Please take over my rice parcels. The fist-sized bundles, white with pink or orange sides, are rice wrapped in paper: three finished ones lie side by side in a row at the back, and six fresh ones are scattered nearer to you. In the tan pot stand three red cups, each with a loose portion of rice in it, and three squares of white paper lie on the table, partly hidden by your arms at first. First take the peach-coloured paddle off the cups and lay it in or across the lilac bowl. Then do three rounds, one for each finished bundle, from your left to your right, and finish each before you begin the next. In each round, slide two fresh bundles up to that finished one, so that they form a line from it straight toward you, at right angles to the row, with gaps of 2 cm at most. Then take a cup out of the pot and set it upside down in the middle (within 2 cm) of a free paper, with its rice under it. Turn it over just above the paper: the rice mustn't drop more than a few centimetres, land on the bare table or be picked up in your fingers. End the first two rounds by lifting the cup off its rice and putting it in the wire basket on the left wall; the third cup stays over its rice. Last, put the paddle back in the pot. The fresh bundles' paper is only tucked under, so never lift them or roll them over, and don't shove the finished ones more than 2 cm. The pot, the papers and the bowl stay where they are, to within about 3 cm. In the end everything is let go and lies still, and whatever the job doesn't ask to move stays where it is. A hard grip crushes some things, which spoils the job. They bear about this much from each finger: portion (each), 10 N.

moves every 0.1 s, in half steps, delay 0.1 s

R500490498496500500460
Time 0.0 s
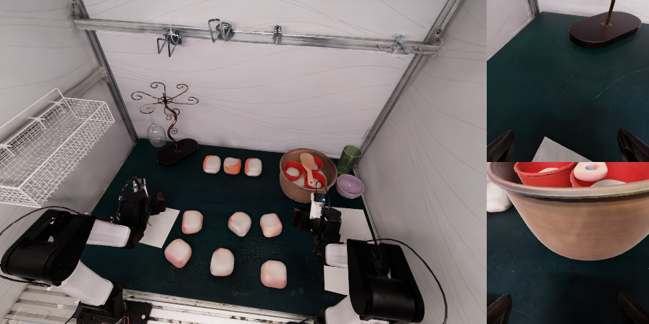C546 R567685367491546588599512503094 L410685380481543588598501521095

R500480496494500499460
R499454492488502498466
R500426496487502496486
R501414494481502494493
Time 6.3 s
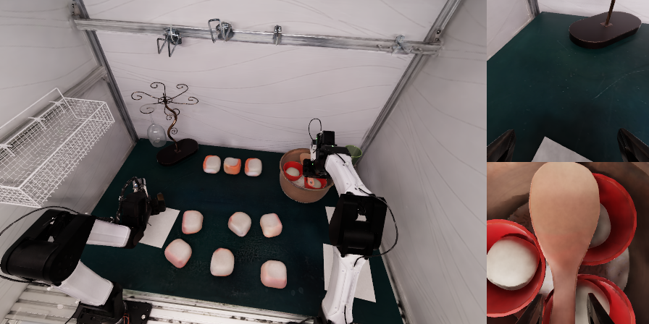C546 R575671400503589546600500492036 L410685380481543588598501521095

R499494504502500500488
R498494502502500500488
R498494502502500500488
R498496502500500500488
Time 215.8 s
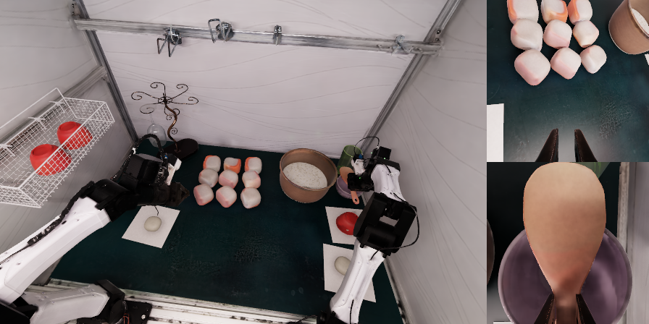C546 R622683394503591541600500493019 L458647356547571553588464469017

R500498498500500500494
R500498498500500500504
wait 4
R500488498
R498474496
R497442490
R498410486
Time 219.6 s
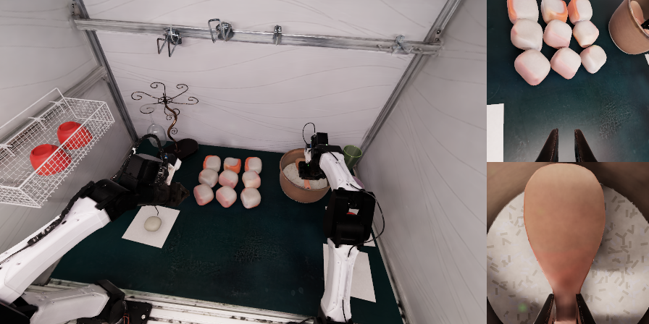C546 R573680403500592538600502496019 L458647356547571553588464470017

R510510513505506495500
R510504515507506495500
R512508513505506495500
R511516509505506495500
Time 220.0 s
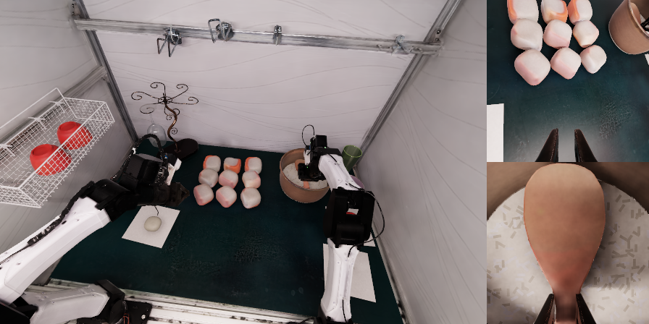C546 R573682404500592539600502496019 L458647356547571553588464470017

R511518509503506496500
R511512509503506496500
R511502511505506495500
R511502511505506495500
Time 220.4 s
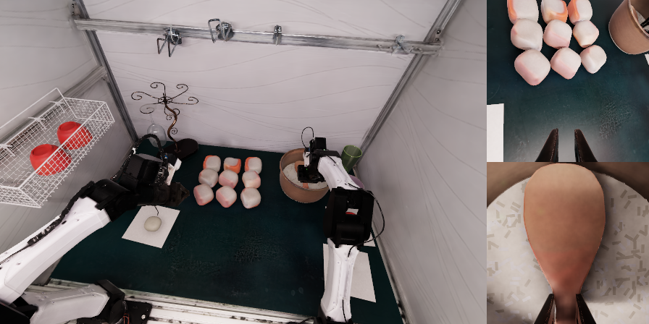C546 R573684404500592539600502496019 L458647356547571553588464470017

R511502507503506496500
R511500507503506496500
R509500507503506496500
R509500505502506498500
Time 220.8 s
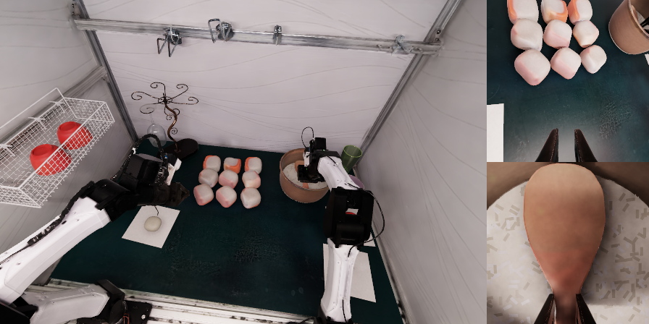C546 R573684404501592540600501495019 L458647356547571553588464470017

R506500503502504498517
R504500501500502500517
R500502500500500500512
hold
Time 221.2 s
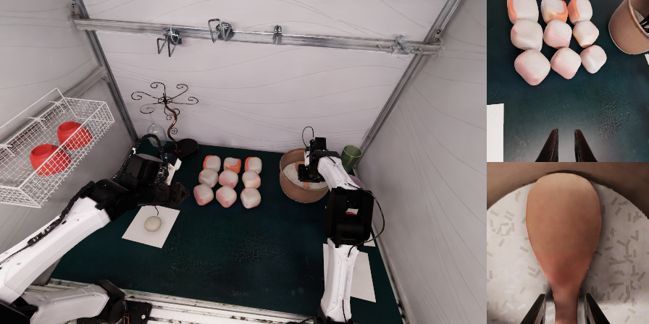C546 R574684405503591541600500493035 L458647356547571553588464470017

hold
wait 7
R500488498 L500500500500500500540
R500476498 L500500500500500500540
R500448496 L498500500500500500540
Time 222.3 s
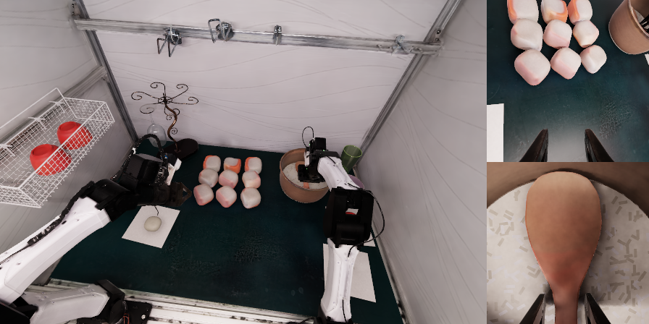C546 R574684404503592540600500493035 L458647356547571553588464470056

R500416496 L500500500500502500539
R500414500 L500500500500502500530
R499412488 L500500500500500500511
R497414474
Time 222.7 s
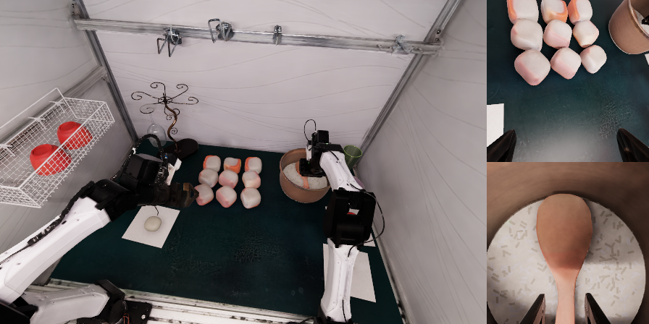C546 R574673406503591542600500493035 L458647356547571553588464469094

R496408470
R491402457500502500500
R485408443504502500500
R485432441
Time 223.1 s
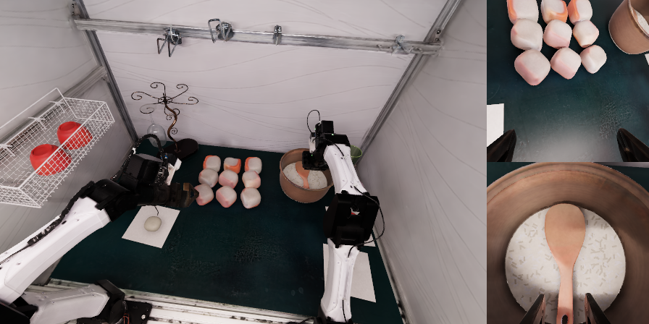C546 R574663402503591541600500493035 L458647356547571553588464469094

R478432434510502499500
R470432433518504498500
R464440422522504497540
R464430436530506496540
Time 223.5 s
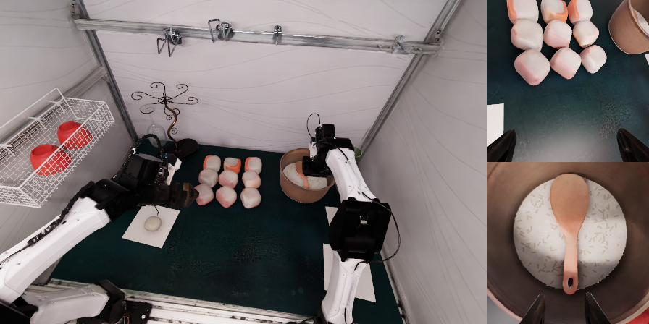C546 R569660388503592539600500493054 L458647356547571553588464469094

R472430453532506498540
R480436466530508498520
R485448474526506499510
R487456477522506497500
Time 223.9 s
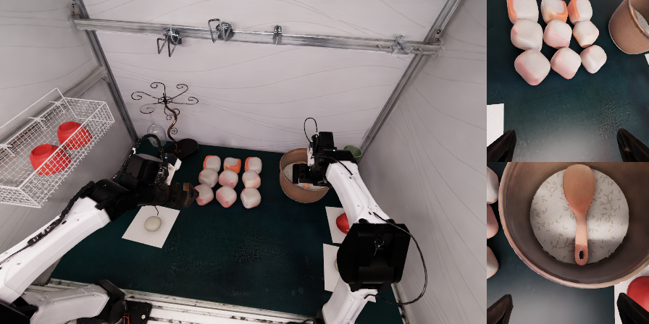C546 R564655379504588548600500491094 L458647356547571553588464469094

R490458481520506498500
R492458487520506498500
R495458489518504498500
R499462494516504498500
